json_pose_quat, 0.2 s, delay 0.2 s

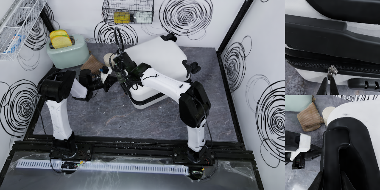R 369 65 195, 61 33 -72, 45 -89 -3, 29. L 412 120 76, 50 -84 -20, -85 -52 8, 6. Camera -176 -43 894, 51 0 -86, 3 -100 2
{"right": {"position": [0.369, 0.065, 0.195], "rotation": [0.100, -0.902, -0.210, -0.364], "gripper": 0.029}, "left": {"position": [0.412, 0.120, 0.076], "rotation": [0.334, 0.690, -0.356, 0.535], "gripper": 0.006}}

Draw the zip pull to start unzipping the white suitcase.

{"right": {"position": [0.371, 0.071, 0.190], "rotation": [0.096, -0.896, -0.239, -0.362], "gripper": 0.000}, "left": {"position": [0.423, 0.128, 0.078], "rotation": [0.309, 0.683, -0.359, 0.556], "gripper": 0.001}}
